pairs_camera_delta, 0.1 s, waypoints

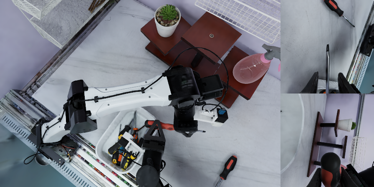R 55 108 605, 17 -87 47, -6 -48 -87, 29. L 156 119 591, 26 69 68, -18 73 -66, 35. Camera 759, 0 -31 -95

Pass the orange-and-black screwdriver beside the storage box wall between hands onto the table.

R: position x=+68 y=+68 z=+11 rotation rx=-11.5 ry=-4.7 rz=+20.3 grip=-29 | L: position x=-70 y=-77 z=-17 rotation rx=+15.8 ry=-8.1 rz=-23.4 grip=+1
